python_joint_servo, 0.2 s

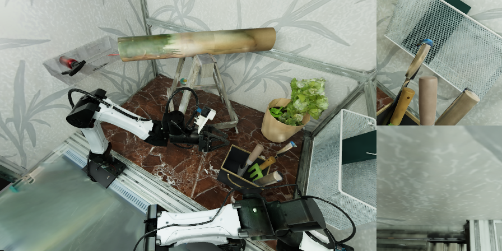R joints -56 32 44 -49 21 25, 67 -510 232, 12 -80 -58, -99 -5 -14, 47. L joints -63 100 63 39 1 -30, 230 -181 295, 40 -92 3, -79 -33 51, 56. Camera -117 -236 782, 54 32 -78, 51 -86 0
right.servo_j([-0.979, 0.563, 0.761, -0.859, 0.367, 0.429])
right.gripper.move(0.047)
left.servo_j([-1.101, 1.740, 1.100, 0.683, 0.014, -0.532])
left.gripper.move(0.056)

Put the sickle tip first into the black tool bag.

left.servo_j([-1.124, 1.682, 1.059, 0.571, -0.035, -0.477])
